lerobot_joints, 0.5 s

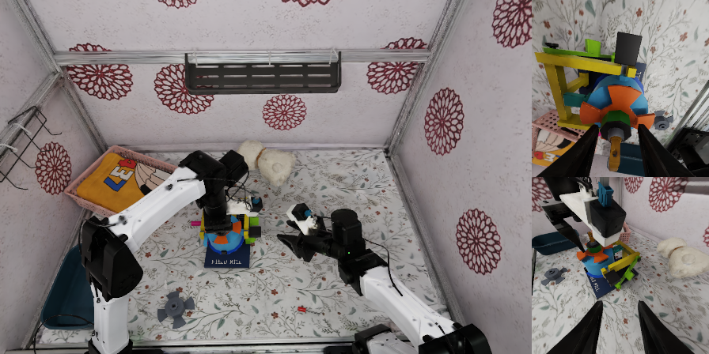R joints 17 62 29 6 -35 -16, 280 -116 185, 53 76 -37, 82 -57 1, 44. L joints -39 116 113 -85 -2 43, 310 64 180, 8 0 -100, -99 -13 -8, 51. Camera -136 -55 900, 65 -1 -76, -2 -100 0
{"right_j1.pos": 17.0, "right_j2.pos": 62.2, "right_j3.pos": 28.9, "right_j4.pos": 6.4, "right_j5.pos": -35.1, "right_j6.pos": -15.8, "right_grip.pos": 51, "left_j1.pos": -39.1, "left_j2.pos": 116.0, "left_j3.pos": 113.4, "left_j4.pos": -84.8, "left_j5.pos": -2.4, "left_j6.pos": 43.0, "left_grip.pos": 59}

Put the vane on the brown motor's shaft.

{"right_j1.pos": 17.0, "right_j2.pos": 62.2, "right_j3.pos": 28.9, "right_j4.pos": 6.4, "right_j5.pos": -35.1, "right_j6.pos": -15.8, "right_grip.pos": 51, "left_j1.pos": -39.7, "left_j2.pos": 112.3, "left_j3.pos": 119.1, "left_j4.pos": -88.9, "left_j5.pos": -2.3, "left_j6.pos": 39.0, "left_grip.pos": 63}
